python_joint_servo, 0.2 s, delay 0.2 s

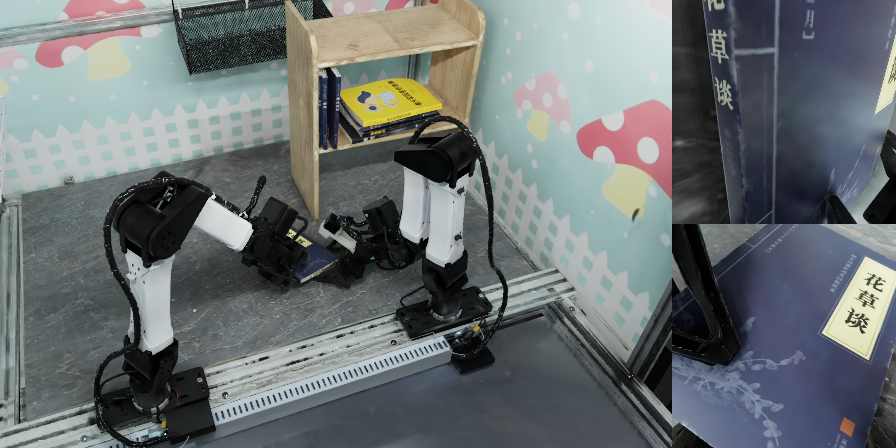R joints 22 96 4 57 -29 -19, 226 -121 13, 47 72 -51, 84 -54 0, 92. L joints -58 102 49 0 3 -86, 214 -48 25, 28 -51 -81, 38 -72 58, 39. Camera -726 236 1018, 70 -28 -66, -36 -93 1
right.servo_j([0.392, 1.680, 0.068, 1.000, -0.506, -0.323])
right.gripper.move(0.092)
left.servo_j([-1.017, 1.783, 0.853, -0.006, 0.051, -1.509])
left.gripper.move(0.039)

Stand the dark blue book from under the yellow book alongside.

right.servo_j([0.393, 1.678, 0.065, 1.014, -0.500, -0.314])
left.servo_j([-0.945, 1.802, 0.588, 0.695, 0.150, -1.496])
left.gripper.move(0.028)
